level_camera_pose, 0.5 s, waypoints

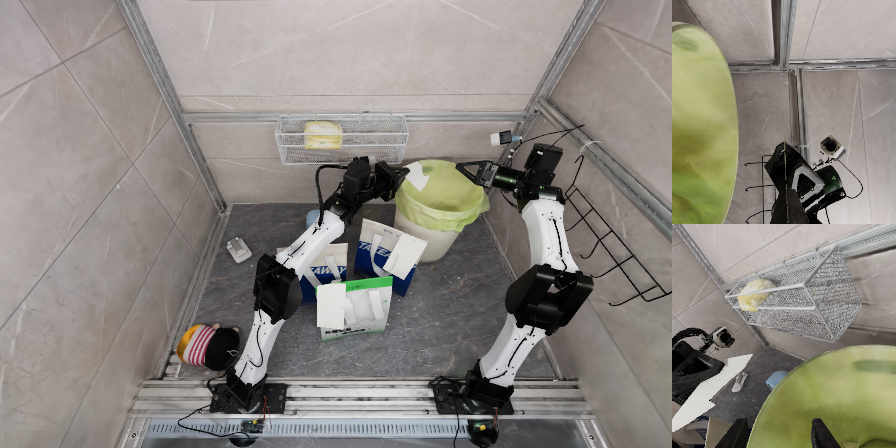R 357 485 628, -80 11 58, 55 49 67, 39. L 196 497 623, 84 -3 54, -3 -100 -2, 0. Camera 887, 0 76 65, 100 1 0
R589621407420511558555549567039 L549624406584497554497400498000

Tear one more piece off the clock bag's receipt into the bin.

R578622397427510568542585532041
